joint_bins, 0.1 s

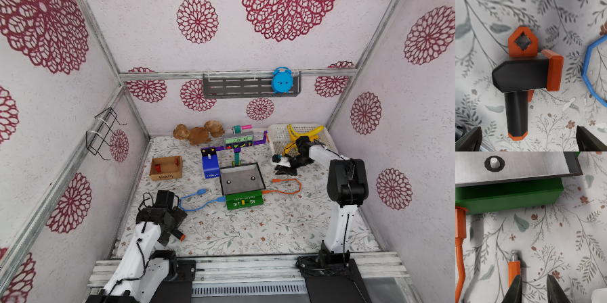R joints 0 121 88 -50 -39 -85, 419 -193 68, 10 62 -77, 99 -5 9, 23. L joints -3 51 32 -61 -1 -60, 151 299 73, 20 1 -98, 81 -56 17, 91. Camera -121 67 881, 64 -1 -77, -3 -100 -2

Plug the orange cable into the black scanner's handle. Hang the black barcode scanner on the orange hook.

128 128 128 128 128 128 64 128 128 128 128 128 128 252
